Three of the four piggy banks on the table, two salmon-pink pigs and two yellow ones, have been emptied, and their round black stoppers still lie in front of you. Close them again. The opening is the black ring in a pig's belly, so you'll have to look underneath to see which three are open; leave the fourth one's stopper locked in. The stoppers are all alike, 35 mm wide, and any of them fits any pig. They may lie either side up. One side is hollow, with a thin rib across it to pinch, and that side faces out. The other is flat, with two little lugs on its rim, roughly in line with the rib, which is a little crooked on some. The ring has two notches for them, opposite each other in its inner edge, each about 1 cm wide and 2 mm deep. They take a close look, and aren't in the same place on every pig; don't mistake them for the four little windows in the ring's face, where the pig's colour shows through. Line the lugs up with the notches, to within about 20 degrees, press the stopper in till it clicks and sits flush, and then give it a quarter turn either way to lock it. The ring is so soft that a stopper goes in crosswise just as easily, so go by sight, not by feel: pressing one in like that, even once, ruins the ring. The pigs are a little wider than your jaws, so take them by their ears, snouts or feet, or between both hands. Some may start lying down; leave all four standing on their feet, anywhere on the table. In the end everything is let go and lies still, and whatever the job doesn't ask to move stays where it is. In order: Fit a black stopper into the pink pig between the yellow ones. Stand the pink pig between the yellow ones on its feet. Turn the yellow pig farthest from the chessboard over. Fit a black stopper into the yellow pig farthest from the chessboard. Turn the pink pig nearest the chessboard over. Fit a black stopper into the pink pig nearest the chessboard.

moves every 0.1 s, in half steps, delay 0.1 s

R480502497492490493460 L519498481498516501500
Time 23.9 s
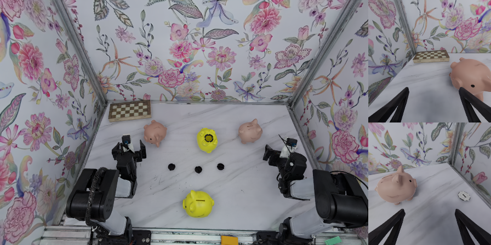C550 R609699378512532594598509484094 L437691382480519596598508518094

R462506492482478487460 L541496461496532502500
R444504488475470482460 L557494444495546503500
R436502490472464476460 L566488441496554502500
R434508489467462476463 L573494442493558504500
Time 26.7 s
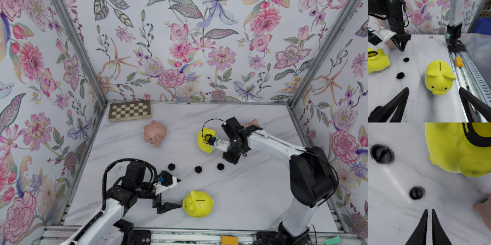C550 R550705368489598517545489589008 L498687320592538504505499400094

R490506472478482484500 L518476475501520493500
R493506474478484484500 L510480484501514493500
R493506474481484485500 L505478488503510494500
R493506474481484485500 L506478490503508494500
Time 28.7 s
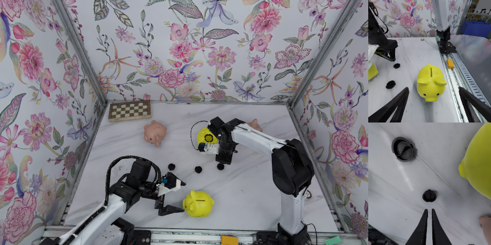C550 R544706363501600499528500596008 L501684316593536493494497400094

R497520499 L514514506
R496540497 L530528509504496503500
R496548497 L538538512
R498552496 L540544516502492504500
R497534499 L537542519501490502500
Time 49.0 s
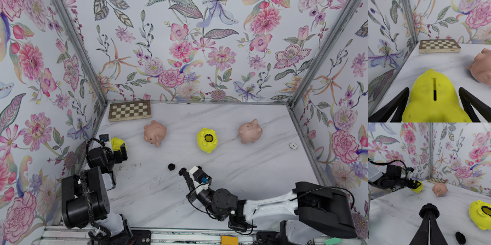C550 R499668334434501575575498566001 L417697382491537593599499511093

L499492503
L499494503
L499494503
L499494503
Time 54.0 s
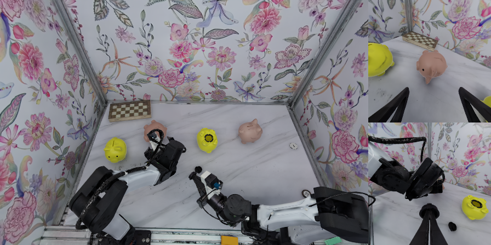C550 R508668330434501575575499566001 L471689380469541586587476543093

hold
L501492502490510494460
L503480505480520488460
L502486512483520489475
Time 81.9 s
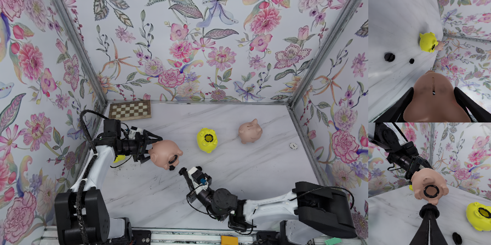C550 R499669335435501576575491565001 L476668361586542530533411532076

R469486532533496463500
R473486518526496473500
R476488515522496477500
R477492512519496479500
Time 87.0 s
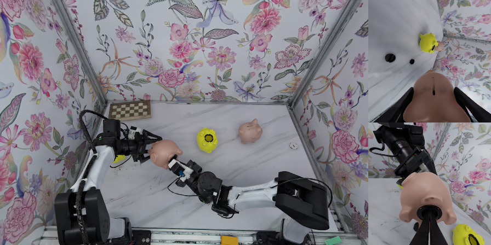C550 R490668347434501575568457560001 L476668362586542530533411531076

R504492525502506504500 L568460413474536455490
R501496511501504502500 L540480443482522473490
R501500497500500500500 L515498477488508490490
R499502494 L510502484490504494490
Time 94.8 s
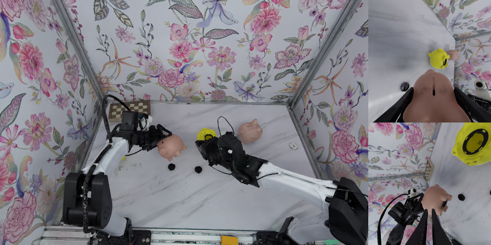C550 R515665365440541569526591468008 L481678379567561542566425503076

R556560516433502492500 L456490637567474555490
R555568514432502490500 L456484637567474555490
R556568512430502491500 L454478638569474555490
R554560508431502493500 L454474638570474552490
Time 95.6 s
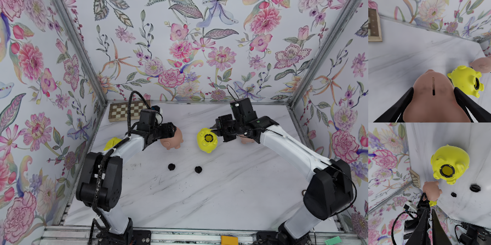C550 R532668384443570544520563425008 L482689400541564565590461482076

R555552497429500494500 L453450635573472550490
R554550492427500495500 L453458628571472546490
R552548487432498495500 L453462619569472541490
R539544471443498494500 L450456600559472531490
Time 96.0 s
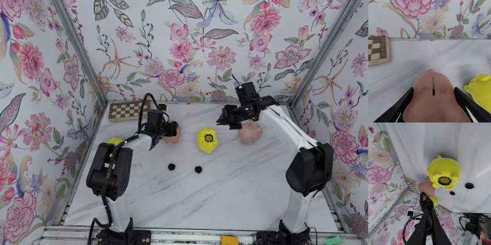C550 R539670393444578527516542411008 L483693411530558576595483475076

R523540452456496493500 L448466579547472521490
R511534443467494492500 L446474562537472515490
R506528450477494494500 L447482554532474510490
R503524462481494494500 L448482547529474508490
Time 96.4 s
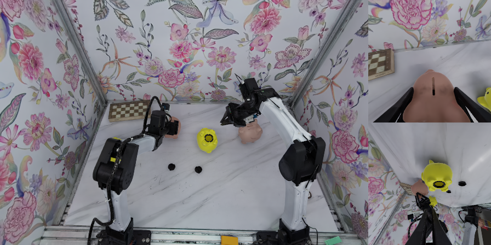C550 R543672393444581516515529405008 L483694417526550583596493474076

R503524467484494495500 L449488540526474507490
R502524470486494494500 L449494536522474507490
R502524474487496496500 L448500534520474508490
R502520481489498497500 L447504532520474508490
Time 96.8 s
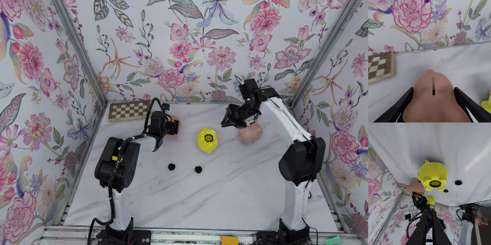C550 R544672391444582512516525405008 L484694418526547585596494474076

R500518487492498497500 L446510530517474507490
R500514491 L447514528515474508490
R497510495 L447512528513474507490
R497504499 L445512524511474508490
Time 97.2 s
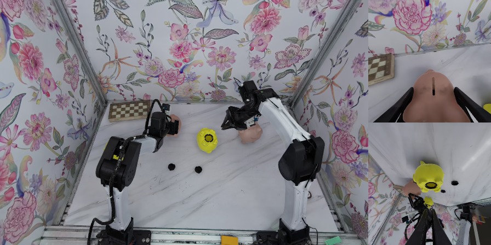C550 R544674389445583508517521404008 L484694419526544586596495474075

L445512524511474508490
L444512522509474509490
L447512523509474509490
L446512521509474509490
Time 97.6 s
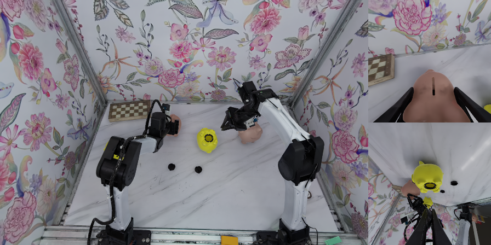C550 R544675389445583508518520404008 L484694420526543587596495474075

L451510519508476507490
L455510514505478506490
L460508509502480508490
L465508507501484506490
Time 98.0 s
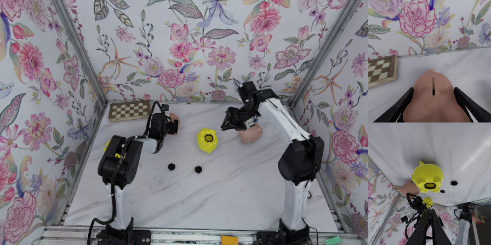C550 R544675389445583508518520404008 L482694421521539589597497478075

L471508504498488505490
L483506502497492504490
L493506499
L501506497
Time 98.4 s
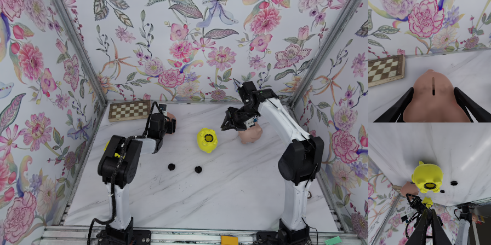C550 R544675389445583508518520404008 L477695422514539591599500485075

L504506498
L505506497
L505506497
L505504497
L504504498
L505506497
L505504497
L504504498
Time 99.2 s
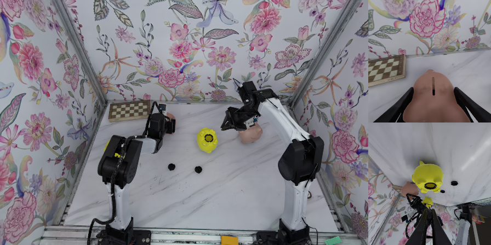C550 R544675389445583508518521404008 L477695422514539591599500485075

L504504498
L504504498
L504504498
L503504496
L503504496
R500500500500500500540 L503504496499502498519
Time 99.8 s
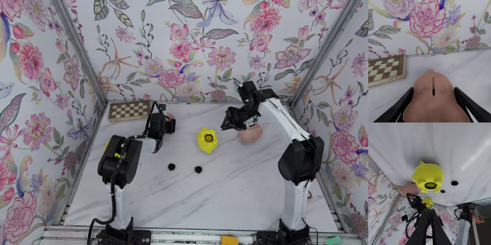C550 R544675389445583508518521404008 L477695422514540591599500485075

R500500500500500500540 L503504496499502498519
R500500500500500500540 L501504497500502500517
R500500500500500500540 L504478507510502497500
R500500500500500500537 L505474509510502497500
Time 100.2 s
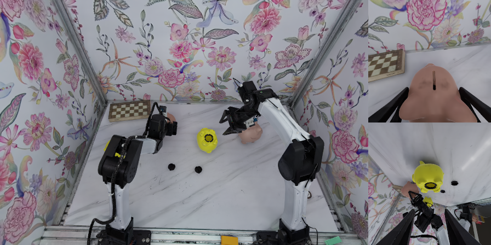C550 R544675389445583508518521404065 L477699421513544589599501485093

R500500500500500500518 L505474509510500497500
L505474509510500497500
L505474509510500497500
L505474509510500497500
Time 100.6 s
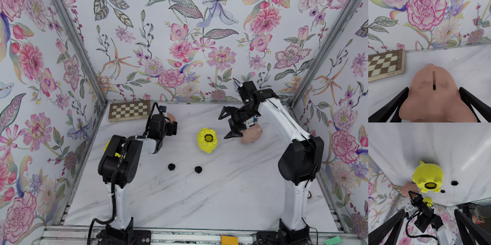C550 R544675389445583508518521404092 L477699421513544589599501485093

L505476509510500497500
R497510504501498506500 L504478507508500498500
R493520508500494513500 L503482505505500497500
R490536507500494509500 L502488504
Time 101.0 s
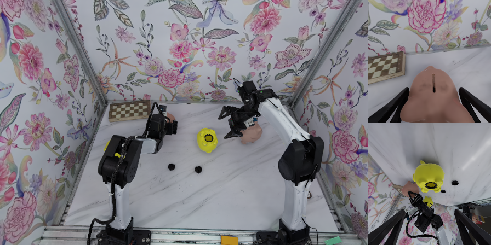C550 R543675389444583508518522404092 L477697422514542590599500485093

R491548505499496503500 L501490502
R490552503 L501492502
R486548503 L501492502
R484550504 L501492502
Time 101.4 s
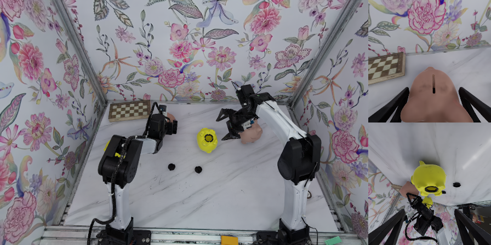C550 R542680390442581508518522404092 L477697422514541590599500485093

R479554502 L501492502
R482542500 L501492502
R485540501 L501494502
R488536502 L501494502
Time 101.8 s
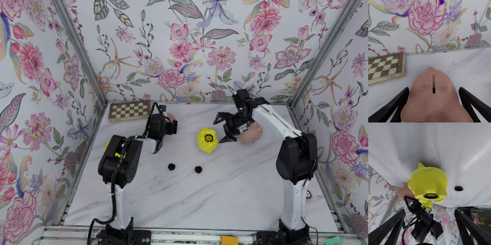C550 R539686391441581507519523405092 L477697422514541590599500485093

R488538499 L501494502
R492534497 L501494502
R494532497 L499494503
R494530497 L500494500
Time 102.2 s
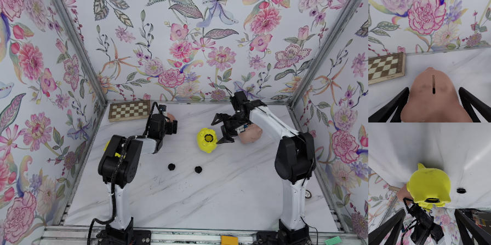C550 R537689392441580508519524405092 L477696422514541590599500485093

R493532495
R492534493
R492536493
R496532493
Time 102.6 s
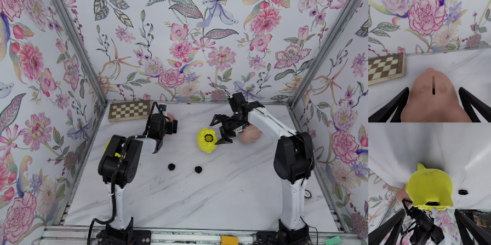C550 R535691392441580508519524405092 L477696422514541590599500485093

R499526494
R502520495
R503518494
R503520494
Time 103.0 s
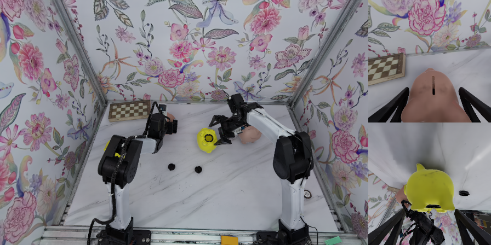C550 R535692392440580508519524405092 L477696422514541590599500485093

R505520493
R503516494 L499504498
R502510495 L499504498
R501504497 L499504498
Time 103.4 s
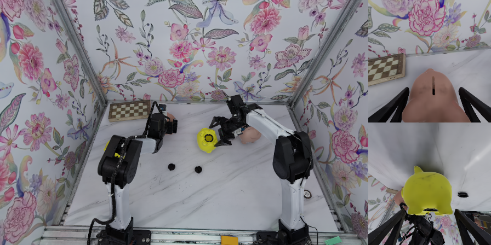C550 R535694392442581508519523404092 L477695422514540590599500485093

L500504500
L500504500
hold
hold
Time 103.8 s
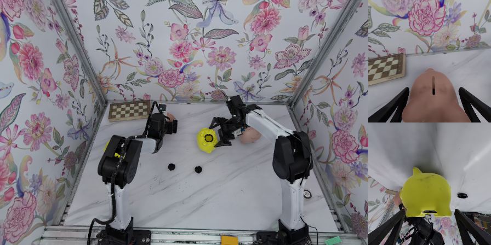C550 R535695391443581507519522404092 L477696422514541590599500485093

R500498500501500502494
R500498500501500502494
R500498500501500502488
R501494502501500502488
R500494500501500502488
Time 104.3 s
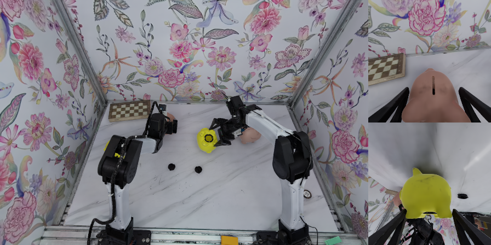C550 R535696391442581508519523404081 L477696422514541590599500485093

R501496497498500501488
R503496496497500499488
R503496496497500499488
R501496497500500500494
